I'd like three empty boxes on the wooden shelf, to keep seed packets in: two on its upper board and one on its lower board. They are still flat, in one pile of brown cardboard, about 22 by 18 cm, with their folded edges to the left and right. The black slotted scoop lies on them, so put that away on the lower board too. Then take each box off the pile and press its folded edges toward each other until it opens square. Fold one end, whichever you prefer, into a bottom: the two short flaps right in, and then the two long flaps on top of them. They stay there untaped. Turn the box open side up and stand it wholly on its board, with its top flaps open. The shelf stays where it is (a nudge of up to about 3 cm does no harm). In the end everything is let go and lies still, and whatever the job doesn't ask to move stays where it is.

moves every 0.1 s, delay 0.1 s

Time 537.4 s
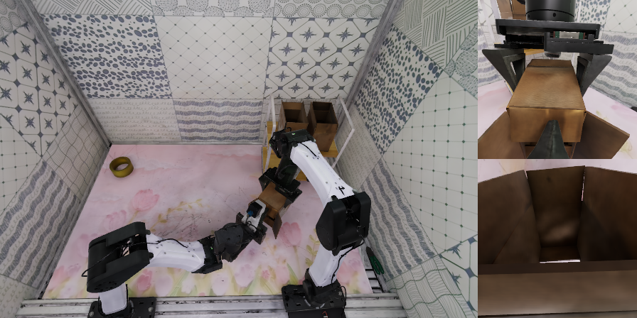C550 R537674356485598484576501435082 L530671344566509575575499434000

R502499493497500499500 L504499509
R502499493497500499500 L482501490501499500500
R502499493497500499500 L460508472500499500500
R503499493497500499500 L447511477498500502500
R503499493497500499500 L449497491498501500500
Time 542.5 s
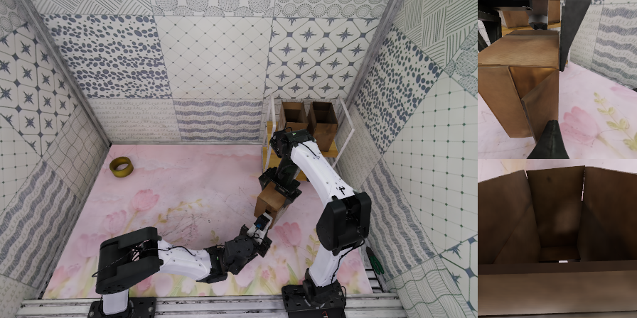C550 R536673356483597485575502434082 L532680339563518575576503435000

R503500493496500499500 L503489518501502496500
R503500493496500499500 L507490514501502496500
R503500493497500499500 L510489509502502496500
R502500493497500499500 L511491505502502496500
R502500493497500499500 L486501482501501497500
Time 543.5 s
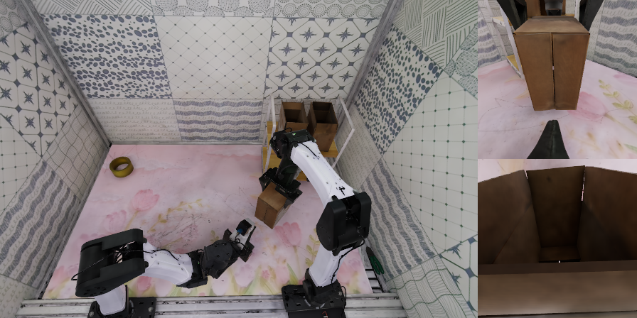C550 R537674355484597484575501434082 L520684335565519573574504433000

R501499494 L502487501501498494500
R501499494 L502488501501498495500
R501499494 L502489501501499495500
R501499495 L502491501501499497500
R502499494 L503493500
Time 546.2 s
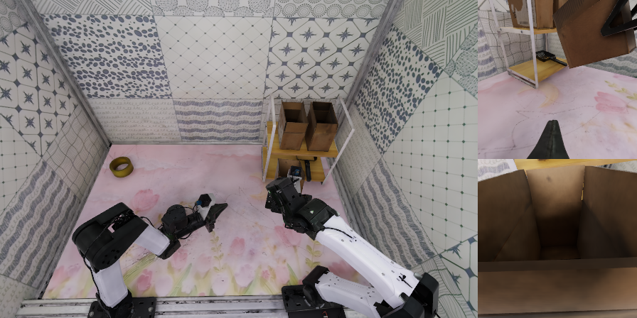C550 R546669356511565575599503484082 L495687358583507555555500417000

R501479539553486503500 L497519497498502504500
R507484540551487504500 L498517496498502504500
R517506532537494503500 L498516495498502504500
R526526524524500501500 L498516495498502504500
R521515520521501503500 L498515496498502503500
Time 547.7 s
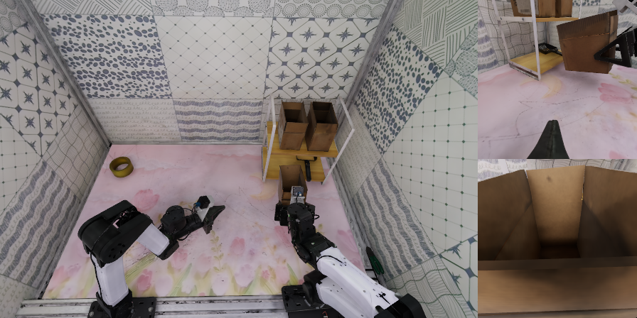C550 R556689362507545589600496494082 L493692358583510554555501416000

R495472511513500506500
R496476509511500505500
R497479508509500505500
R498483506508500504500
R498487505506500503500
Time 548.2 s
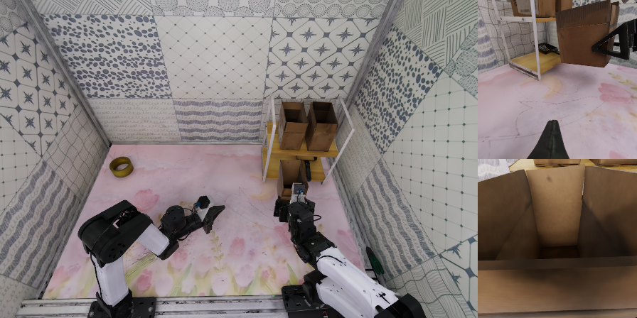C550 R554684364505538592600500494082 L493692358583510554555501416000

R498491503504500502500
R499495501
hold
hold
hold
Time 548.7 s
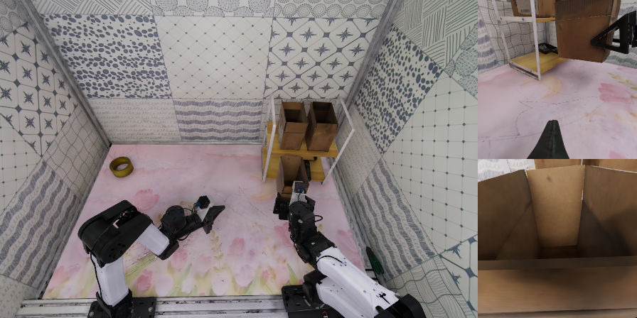C550 R554681366504534594600502495082 L493692358583510554555501416000

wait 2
R497492507508499503500
R493482515516498507500
R493492517515498506500
R496508514511498504500
R499522510504498501500
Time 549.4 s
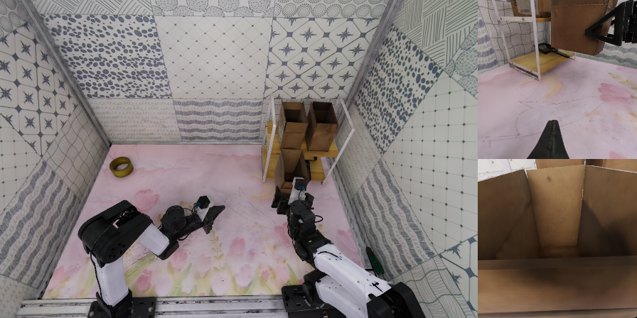C550 R552678370502523597600508496082 L493692358583510554555501416000

R500525509501498499500
R501524509498498498500
R502526508496498497500
R503526506494499497500
R503526505493499497500
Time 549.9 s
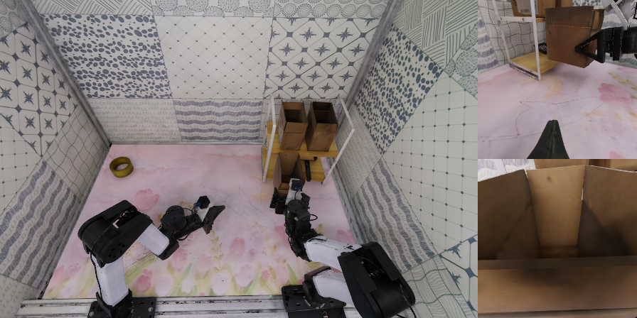C550 R553688375503527596600506496082 L493692358583510554555501416000

R503521505494500497500
R505515507495501498500
R503509505497501498500
R502505502
R501506499
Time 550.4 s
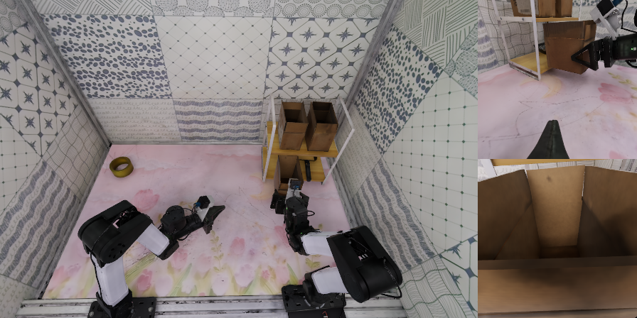C550 R554694377505533594600503494082 L493692358583510554555501416000

R501506498
R501506498
R501506498
R501506498
R501506498
R501504498
R501503499
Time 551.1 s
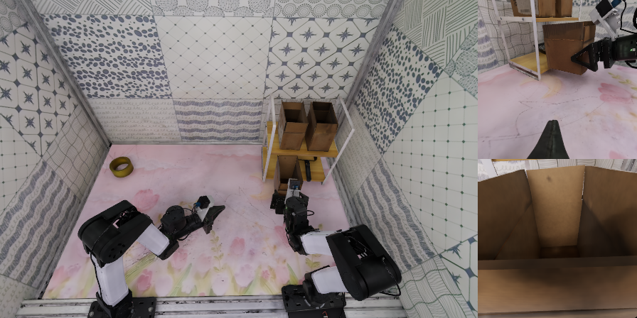C550 R554695377505533594600502494082 L493692358583510554555501416000

R501502499
R501502499
R500502498
R500502498
R500502498
R500502499
hold
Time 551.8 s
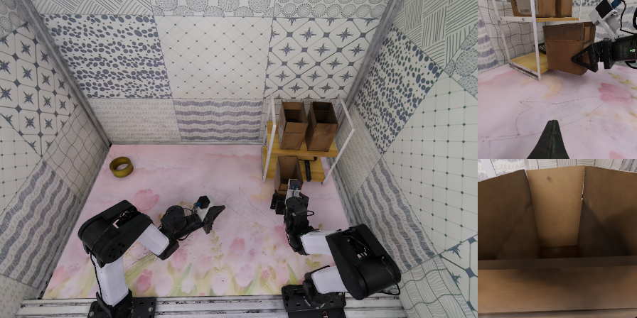C550 R555695377505534594600502494082 L493692358583510554555501416000

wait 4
R500497500
R500493501
R500493501
R500492501
R500493502
R500494502
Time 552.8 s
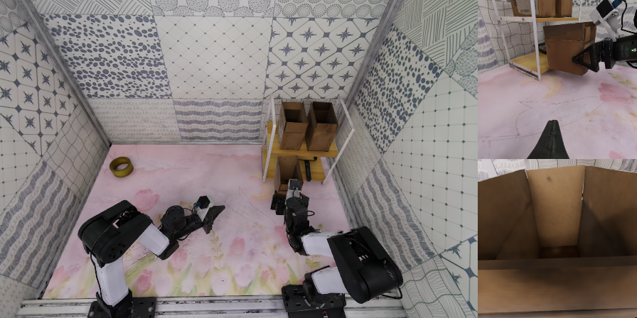C550 R555695377505534594600501494082 L493692358583510554555501416000

R499493503
R499493503
R499493503
R499494503
R500496502
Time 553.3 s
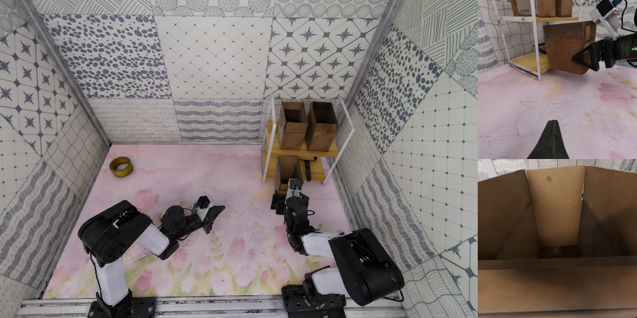C550 R554694377505534594600502494082 L493692358583511554555501416000

R500498501
hold
hold
R500497504
R499496506500499501500
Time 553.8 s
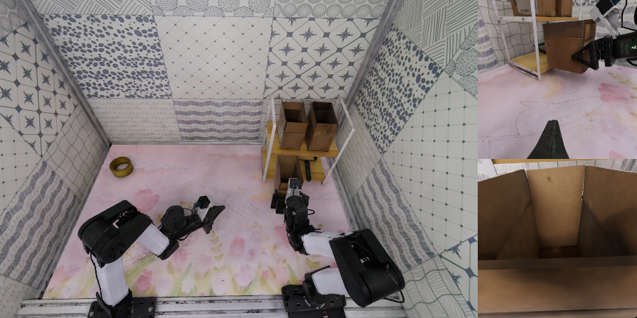C550 R554693377505534594600502494082 L493692358583511554555501416000

R500496510
R500498511501499501500
R500504510
R499507510500500499500
R498505507
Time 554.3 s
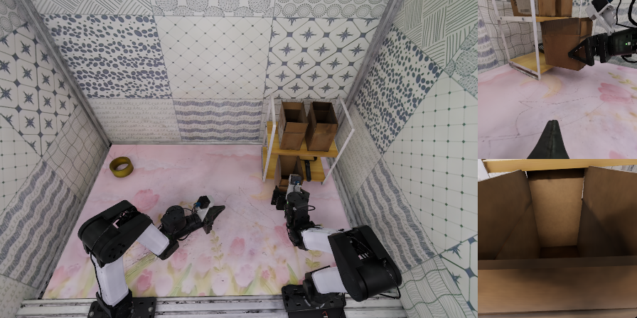C550 R555693380505534594600503494082 L493692358583511554555501416000

R498501505
R499498503
hold
hold
hold
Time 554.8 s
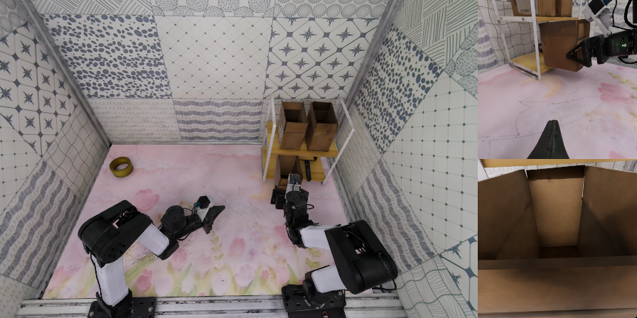C550 R555693382505534594600502494082 L493692358583511554555501416000

hold
hold
hold
hold
hold
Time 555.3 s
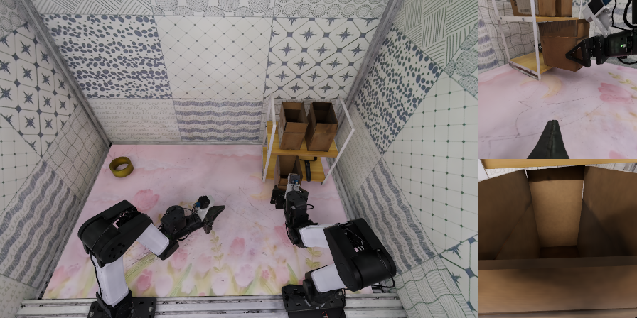C550 R555693382505533594600502494082 L493692358583511554555501416000

hold
hold
R499499507504499501500
R498496515509499501500
R499498521510499501500
R500494524511499501500
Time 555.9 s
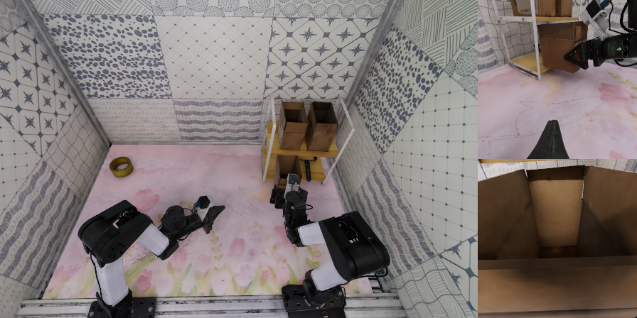C550 R555696384505532595600502494082 L493692358583511554555501416000

R500495524510499501500
R499502522507498500500
R499502523504498500500
R499499524503498500500
R499497525
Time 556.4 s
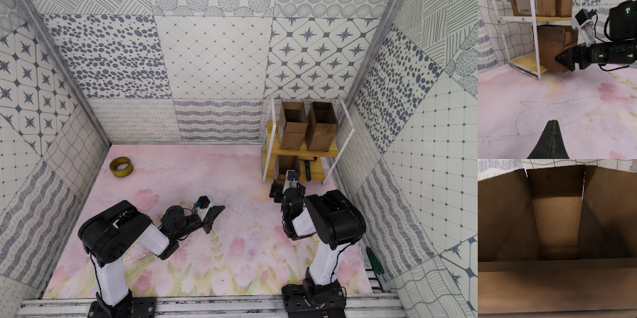C550 R556698393506525597600501493082 L493692358583511554555501416000

R499497525501498501500
R500502521
R500507517499499500500
R500514509
R499515505497498500500
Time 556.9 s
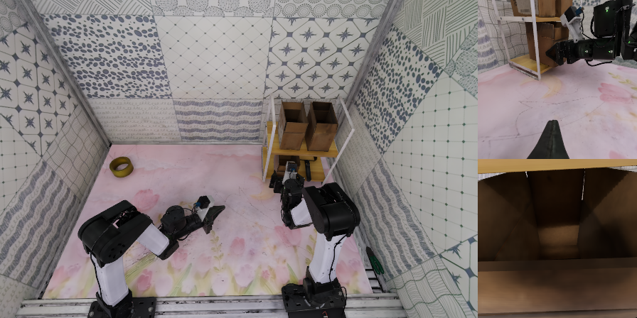C550 R556697403507522597600502493082 L493692358583511554555501416000

R499510502
R499504501
R499504500499499500514
R499504500499499500510
R499504500499499500507
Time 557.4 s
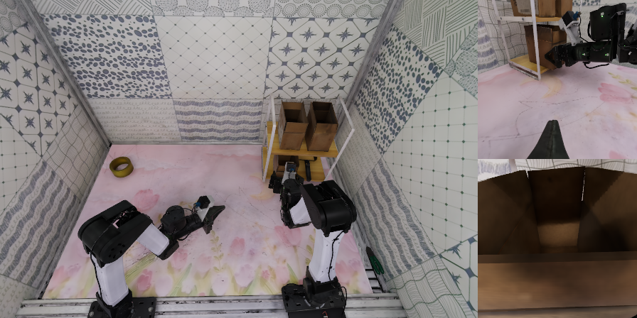C550 R556698404506523597600502493087 L493692358583511554555501416000

R499506499
R499506499
R500504499
R500503499
R500503499
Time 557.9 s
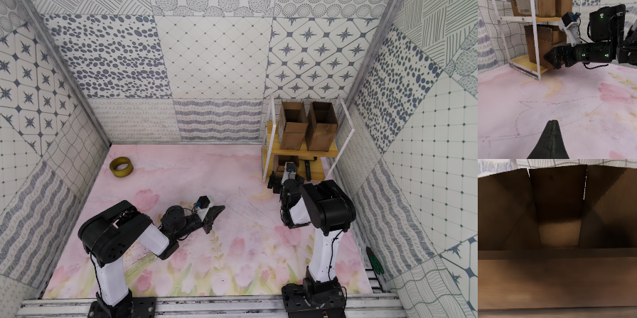C550 R556699404506523597600502494091 L493692358583511554555501416000

R500502499
R500502499
R500502499
R500502499
R500502499
R500502499
R500502499
R500502499
R500502499
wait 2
R500500488
R499498478501500501500
R499507470501500499500
R498505472503500499500
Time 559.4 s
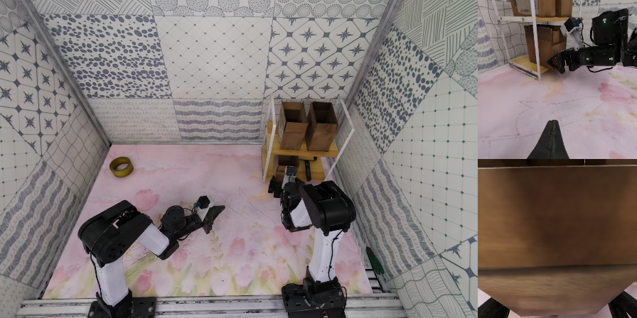C550 R557704399506528596600501494091 L493692358583511554555501416000

R497496485506500500494
R499493494506501500494
R501489500506502500488
R501489501505502500488
R500492500504501500488
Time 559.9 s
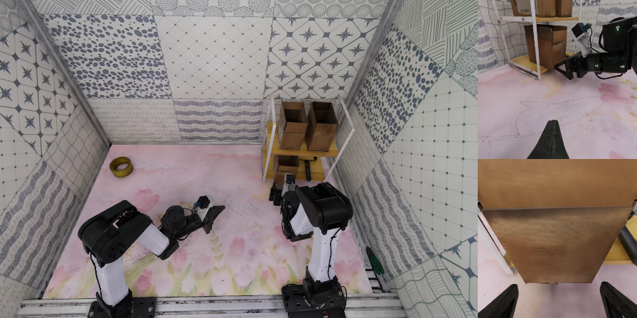C550 R556706394505527596600500495079 L493692358583511554555501416000

R500493500503501500488
R500495500502501500488
R500497500501501500488
R500498500501500500488
R500498500501500501488
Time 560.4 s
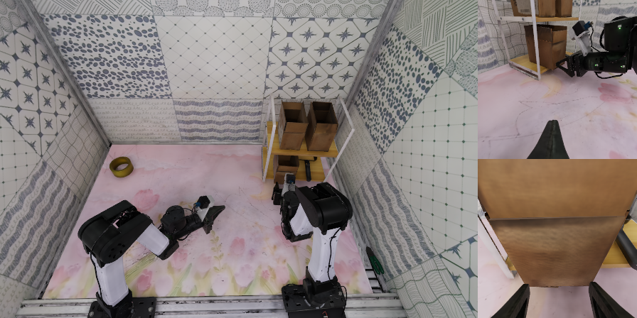C550 R556704394506525597600500494056 L493692358583511554555501416000

R500499500500500501492
hold
hold
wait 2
R500502506499499500500
R500504513498499500500
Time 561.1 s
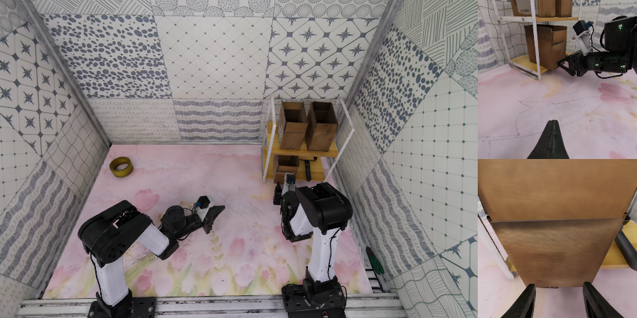C550 R556704394506524597600500494047 L493692358583511554555501416000

R500502523
R499502530
R501505530
R501508528497499499500
R501507524498499499500
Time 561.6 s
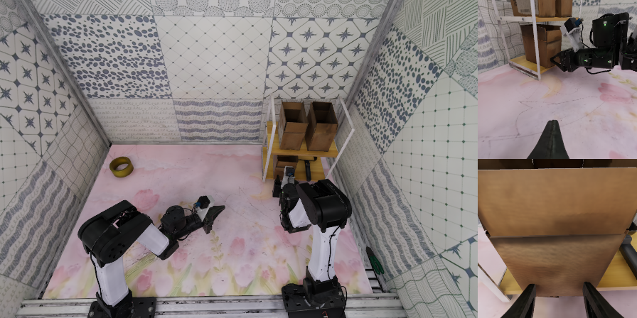C550 R556702402506523597600501493047 L493692358583511554555501416000

R501505523
R500505515
R500505509
R500506504
R500506504
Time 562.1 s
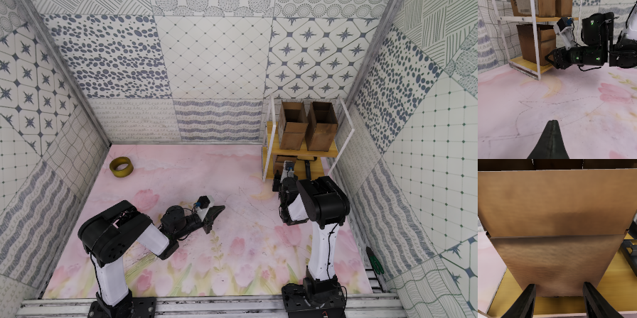C550 R556702408506523597600501493047 L493692358583511554555501416000

R500505504
R500504504
R499502502
hold
hold
